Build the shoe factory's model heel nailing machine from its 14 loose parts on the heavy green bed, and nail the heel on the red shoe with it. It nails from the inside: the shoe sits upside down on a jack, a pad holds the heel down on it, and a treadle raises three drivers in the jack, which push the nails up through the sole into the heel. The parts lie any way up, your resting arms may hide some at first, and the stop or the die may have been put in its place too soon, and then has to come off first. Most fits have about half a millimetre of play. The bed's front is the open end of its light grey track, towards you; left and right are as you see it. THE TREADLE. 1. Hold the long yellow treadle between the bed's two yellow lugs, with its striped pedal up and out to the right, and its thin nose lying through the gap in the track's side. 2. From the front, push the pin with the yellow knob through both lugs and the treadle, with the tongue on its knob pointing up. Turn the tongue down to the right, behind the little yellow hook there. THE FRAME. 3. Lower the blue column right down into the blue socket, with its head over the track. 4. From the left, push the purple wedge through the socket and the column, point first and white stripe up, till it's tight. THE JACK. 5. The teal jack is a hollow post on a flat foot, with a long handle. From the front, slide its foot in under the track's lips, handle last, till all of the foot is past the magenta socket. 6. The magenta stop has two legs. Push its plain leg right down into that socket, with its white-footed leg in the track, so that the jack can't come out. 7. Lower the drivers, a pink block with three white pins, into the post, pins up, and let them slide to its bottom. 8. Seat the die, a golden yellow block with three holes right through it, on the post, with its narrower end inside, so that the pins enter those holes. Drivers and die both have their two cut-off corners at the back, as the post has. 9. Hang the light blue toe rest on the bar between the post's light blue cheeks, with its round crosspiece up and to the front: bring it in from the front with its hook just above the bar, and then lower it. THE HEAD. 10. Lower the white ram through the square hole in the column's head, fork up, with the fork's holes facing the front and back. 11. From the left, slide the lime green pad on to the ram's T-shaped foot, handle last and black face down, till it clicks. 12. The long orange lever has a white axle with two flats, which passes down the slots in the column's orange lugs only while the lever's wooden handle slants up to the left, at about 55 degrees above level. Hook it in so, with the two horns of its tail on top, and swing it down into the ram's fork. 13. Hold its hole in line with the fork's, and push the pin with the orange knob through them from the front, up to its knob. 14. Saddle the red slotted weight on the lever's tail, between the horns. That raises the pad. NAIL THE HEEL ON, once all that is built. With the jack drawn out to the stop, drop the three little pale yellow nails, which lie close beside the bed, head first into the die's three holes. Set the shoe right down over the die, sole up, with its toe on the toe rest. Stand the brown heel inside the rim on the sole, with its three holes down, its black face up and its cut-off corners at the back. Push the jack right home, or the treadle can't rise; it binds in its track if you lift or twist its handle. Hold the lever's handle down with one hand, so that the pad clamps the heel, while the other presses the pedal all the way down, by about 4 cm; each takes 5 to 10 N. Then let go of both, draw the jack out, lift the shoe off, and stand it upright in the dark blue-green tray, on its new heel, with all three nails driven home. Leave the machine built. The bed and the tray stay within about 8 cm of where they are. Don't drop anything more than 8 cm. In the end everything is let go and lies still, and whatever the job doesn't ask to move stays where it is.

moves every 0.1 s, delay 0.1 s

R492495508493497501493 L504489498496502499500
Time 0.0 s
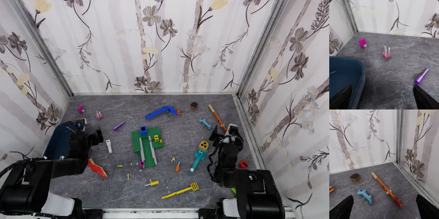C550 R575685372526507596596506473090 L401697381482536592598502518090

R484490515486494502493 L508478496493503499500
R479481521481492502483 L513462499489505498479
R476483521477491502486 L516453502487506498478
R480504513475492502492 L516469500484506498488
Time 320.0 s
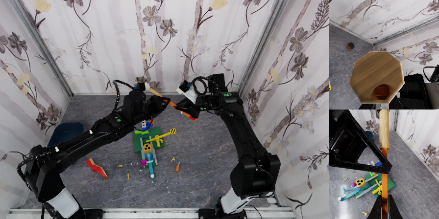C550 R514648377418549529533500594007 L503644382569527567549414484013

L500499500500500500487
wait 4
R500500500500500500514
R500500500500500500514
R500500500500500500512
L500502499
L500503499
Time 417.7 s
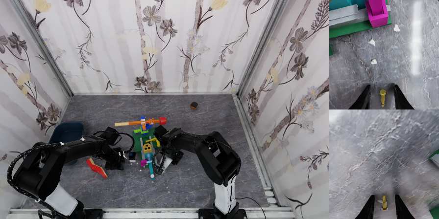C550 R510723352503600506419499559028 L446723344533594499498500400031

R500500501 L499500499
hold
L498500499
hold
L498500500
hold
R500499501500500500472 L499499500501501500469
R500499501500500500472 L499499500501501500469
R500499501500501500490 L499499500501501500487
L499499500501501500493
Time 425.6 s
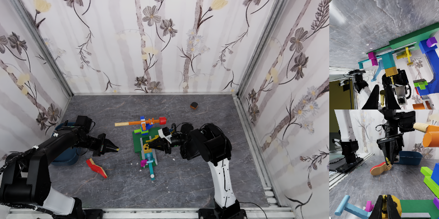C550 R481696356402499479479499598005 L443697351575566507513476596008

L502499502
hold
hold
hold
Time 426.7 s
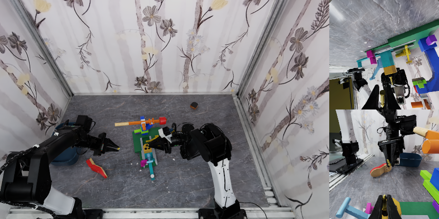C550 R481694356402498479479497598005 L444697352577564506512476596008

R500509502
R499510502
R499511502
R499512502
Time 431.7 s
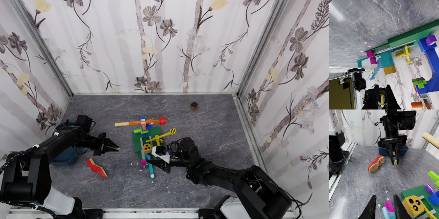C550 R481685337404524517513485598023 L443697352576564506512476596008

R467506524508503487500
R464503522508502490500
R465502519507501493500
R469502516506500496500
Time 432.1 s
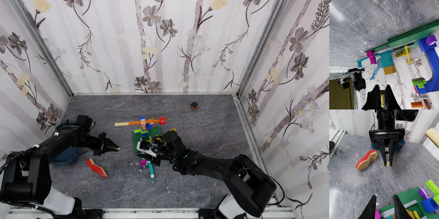C550 R471686344409535522514477596023 L443697352576564506512476596008

R473501513505500498500
R477499511504499499500
R480497507503499500500
R482497505503499501500
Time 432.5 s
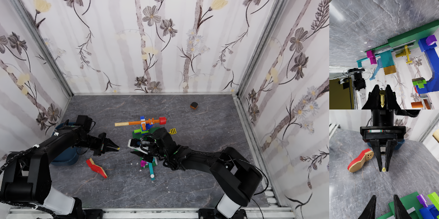C550 R463688349411539524514474596023 L443697352576564506512476596008

R484498503503498502500
R484499502502498502500
R485498502503498503500
R484495502503498504500
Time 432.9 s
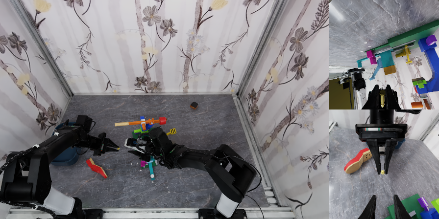C550 R461690350412541524514474596023 L443697352576564506512476596008

R484493502503498504500
R485491502504498505500
R487488501504498505500
R490488501504498505500
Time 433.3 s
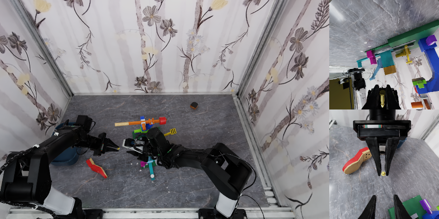C550 R459692350413542524514474596023 L443697352576564506512476596008

R491488501503498505500
R491489501503498505500
R491489501503498505500
R492490500503498505500
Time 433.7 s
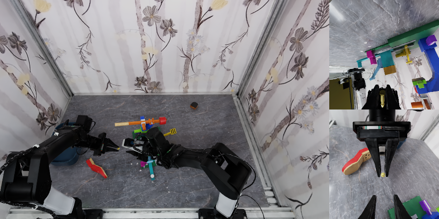C550 R458691351412541525514473595023 L443697352576564506512476596008

R494492499502498504500
R496494498501498503500
R498497498
R499499498
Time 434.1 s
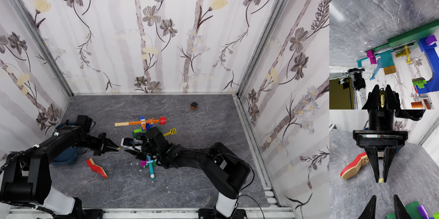C550 R456689351411538525514471595023 L443697352576564506512476596008

hold
hold
hold
hold
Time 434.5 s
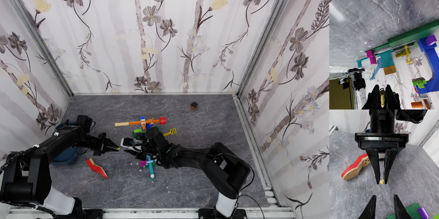C550 R456688351410537524513471595023 L443697352576564506512476596008

hold
R493505501
R487507501499500499500
R486507501
R488505502
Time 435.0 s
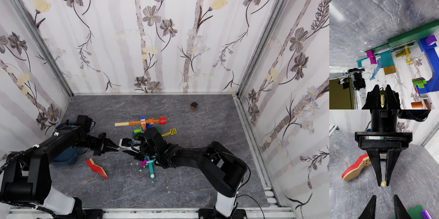C550 R453690350410538522512473595023 L443697352576564506512476596008

R490503505
R491502507
R491502507
R495501506
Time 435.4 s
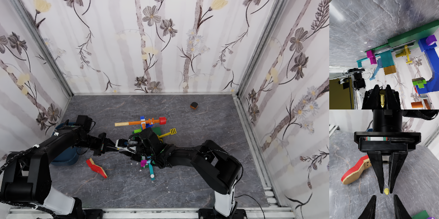C550 R450692350410538521511473596023 L443697352576564506512476596008

R496500505
R496501505
R496500505
R497500505
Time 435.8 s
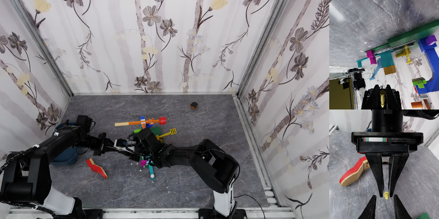C550 R448693351410538521511473596023 L443697352576564506512476596008

R498500505
R499500505
R499500504
R499500504
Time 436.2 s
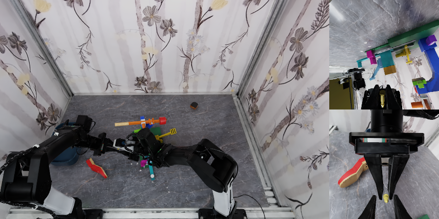C550 R447693351410538521511473596023 L443697352576564506512476596008

R499500504
R498500504
R499500504
R499499503
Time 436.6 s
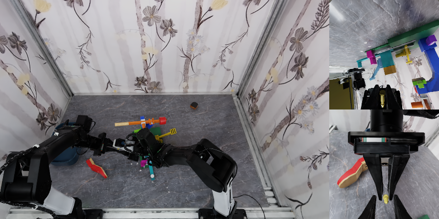C550 R447693351410538522512473596023 L443697352576564506512476596008

R500499503
R500499503
R500499502
hold
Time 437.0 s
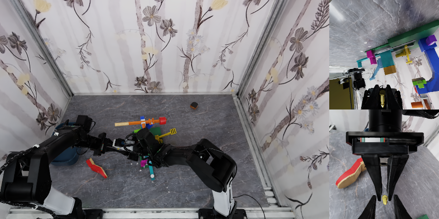C550 R447693352410538523512473595023 L443697352576564506512476596008

hold
hold
hold
R500500500500499500476
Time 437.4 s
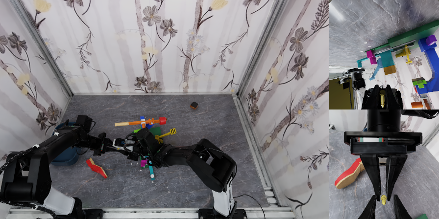C550 R447693352411538523513472595023 L443697352576564506512476596008

R500500500500499500476
R500500500500499500492
hold
hold
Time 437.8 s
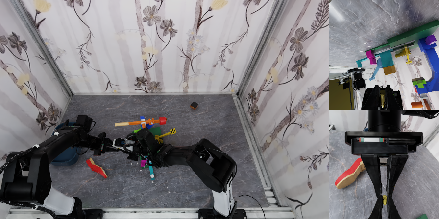C550 R447693352410538523513472595005 L443697352576564507512475596008

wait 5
L500500499499500500514
L500500499499500500514
L500500499499500500512
R501502499
R502503499
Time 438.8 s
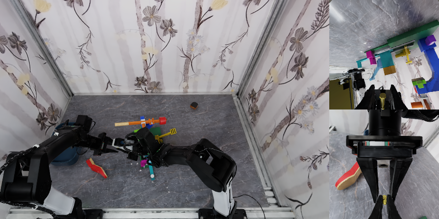C550 R446692352410537522512472595005 L443697352576564507512475596020

R502503500
R502503500 L491492499
R502503500 L482485498
R501503499 L473474497503502501500
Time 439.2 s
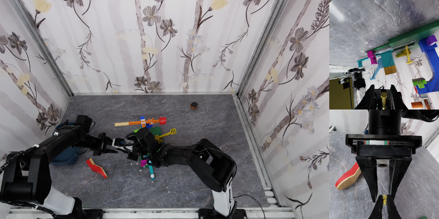C550 R446692352410537522512472595004 L442696352576565506512476596020

R502503499 L471468492504505502500
R502503500 L480474488503506502500
R514499496497503497496 L488478482506512505500
R526495490494505495496 L493482478509516508500
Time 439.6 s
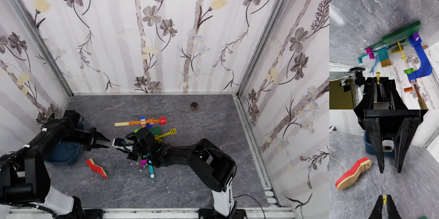C550 R446692352410537522512472595004 L434688353575566508514472595020

R539489488490509492496 L494483478512519510500
R545478491489513492496 L495484480514520511500
R536480497490513493496 L497489482511516509500
R538490499487515490496 L497491483511517509500
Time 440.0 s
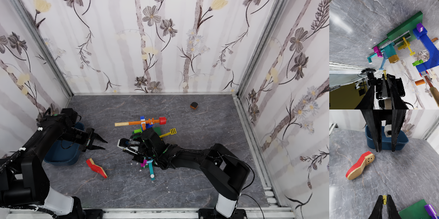C550 R455688348414544525516477596004 L432684349571570504531464588020

R542501499484517487496 L498492482512519510500
R547500501482519485496 L498491482514522511500
R548492503482521485496 L497491481515523512500
R543490506483521485496 L497492481514524512506
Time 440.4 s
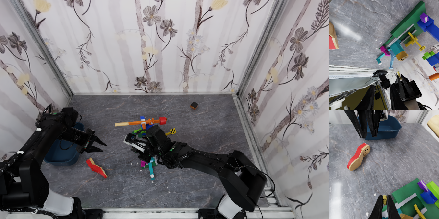C550 R467686348423556530528487595004 L431682345565576499549459577020

R539489508484522485496 L496494482514525512506
R531501514485522486496 L495495483514525512506
R525511519486522486496 L494496483514525512500
R516525518489517489496 L494496484514526512500
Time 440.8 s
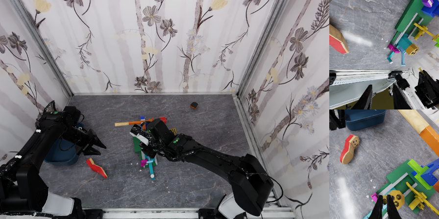C550 R475682351436568536544495590004 L431681341557582495569456558028

R509537514492512492496 L494496485513526512500
R507538507495507495496 L493496486513527511500
R505532503497505497496 L492497486513527511500
R503518504499503499496 L492497486512527511506
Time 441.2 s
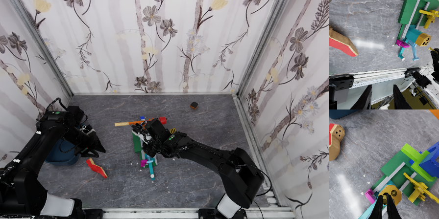C550 R477692354446576535552497585004 L430681338547588491584458534028

R501507505501503501496 L492497487512527511506
R501501505501503501496 L491497489512527511505
R502501504 L490497490512527511500
R503501503 L490498490511527510500
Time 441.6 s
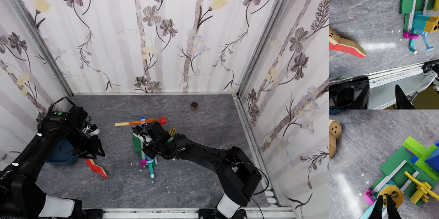C550 R477694354446576536553497585004 L429681335537592489593464508035

R503501503 L490498491511528510500
R503502502 L490498492510528510500
R502501501 L490498493510528510500
R502501500 L489498494510528510505
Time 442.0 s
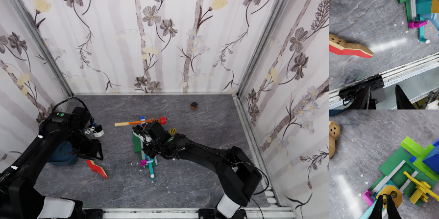C550 R477694355447576536554498584004 L427681333527596488594471481035

L489498495510528510505
L489498495509528511505
L489499495509529511500
L488500496508528511500
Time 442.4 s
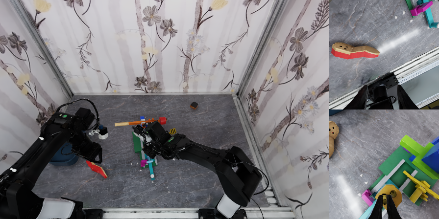C550 R478695355447576537555498584004 L426681332516598489587481455041

L488500497508528510500
L488501497507528511500
L488502497506529511500
L488503497505529511500
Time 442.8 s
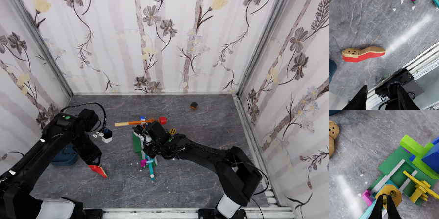C550 R478695355447577537555498584004 L425681332506600492573491432042

L487505497504528512500
L488505498504528512500
L488505499504528512500
L489505501505528512500
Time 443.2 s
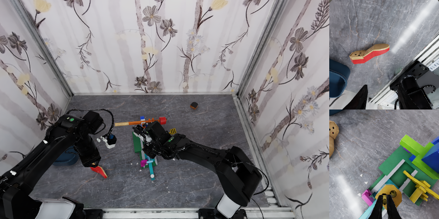C550 R478695355447577537555498584004 L423682332495600494553498415042

L489505503505528511500
L490505505505528511500
L490506507504528512500
L490507507504529512500
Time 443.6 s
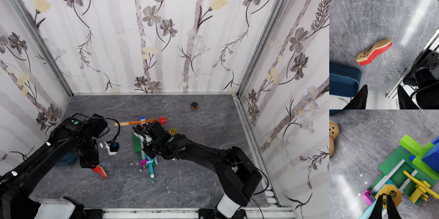C550 R478695355447577537555498584004 L422684332486599498528502404042

L491508508503528513500
L491509508503528513500
L492510509503528513500
L492513510502528513500
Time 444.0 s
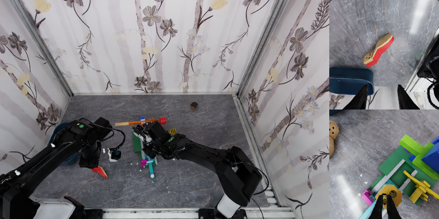C550 R478695355447577537555498584004 L422686333476597504501504400042

L492515511502527514500
L492520512501525513500
L492523512501522512500
L492523512501519511500
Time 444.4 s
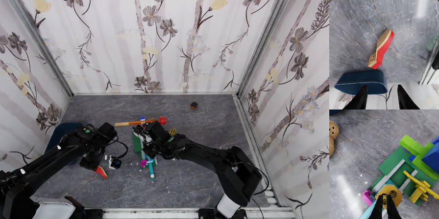C550 R478695355447577537555498584004 L421691334468594510476502403042

L495515510502513508500
L495512509503509506500
L495511508503505504500
L494513505502503504500
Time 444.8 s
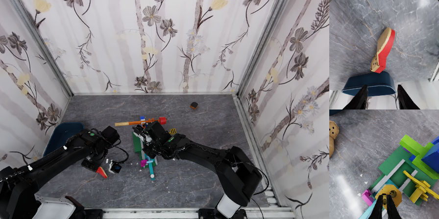C550 R478695355447577537555498584004 L420696336465593513465500406042

L494512504502502503500
L494511504502502503500
L493511504502502503500
L492511504502501503500
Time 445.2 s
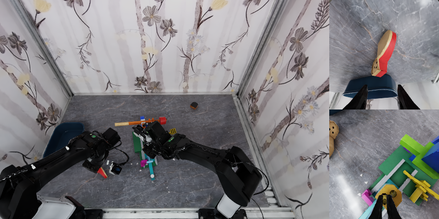C550 R478695355447577537555498584004 L420699337465593514462500407042

L492509503502501503500
L493506503502501503500
L493504502502501503500
L493503502502500504500
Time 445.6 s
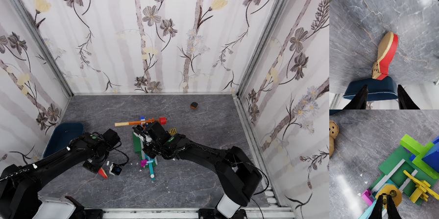C550 R478695355447577537555498584004 L420701337465593515462500408042

L493502501501500504500
L493502501501500504500
L494502501501500503500
L495501500
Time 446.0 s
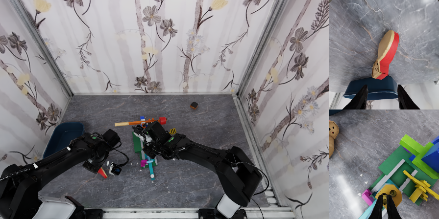C550 R478695355447577537555498584004 L419702338464592515461500408042

L498500500
L500499501
L500500500
hold
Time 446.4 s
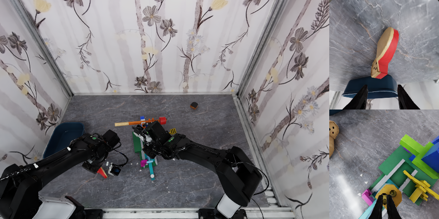C550 R478695355447577537555498584004 L418702338462591516462500408042

R500502501
R500503502
R500503502
R500503502
R499503502
R499503501
R498503502
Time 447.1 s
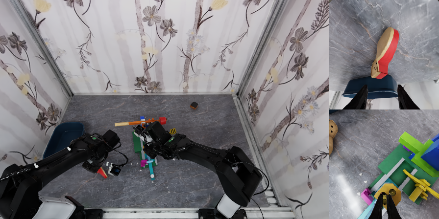C550 R479695355448577537555498583004 L418702338462591516462500408042

R498503502
R498502502
R497502503
R497502503
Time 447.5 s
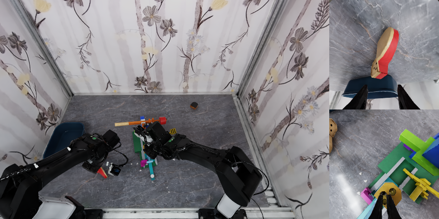C550 R479696354448577536555498583004 L418702338462591516461500408042

R497502503
R498504502
R499507501
R500508501
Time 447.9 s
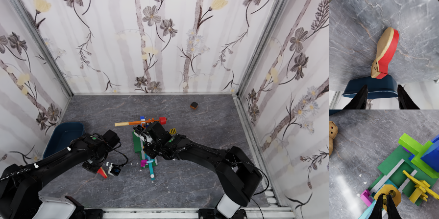C550 R478696355447576537555498583004 L418702338462591516461500408042

R499508501
R499508501
R499509501
R500509500
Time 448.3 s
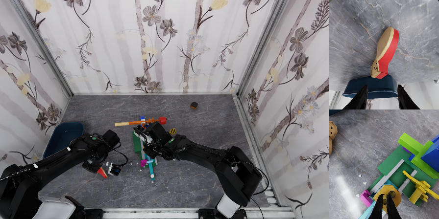C550 R478696355447576538555497583004 L418702338462591516461500408042

R500508500
R500507500
R500507500
R500507500
R500507500
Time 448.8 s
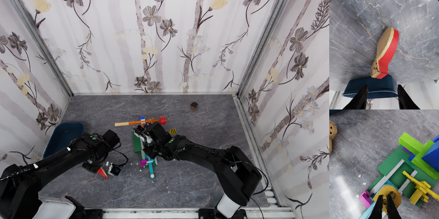C550 R478696355446575538555497583005 L418702338462591516461500408042

R501507499
R502507498
R503507497
R503507497
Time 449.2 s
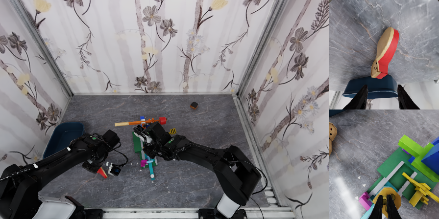C550 R477696356446575538555497583005 L418702338462591516461500408042

R503507497
R503507497
R502502499499500499496
R501498500
R502496498
R503494496498500498496
R503494496
R503494496
R502494497
R502494497
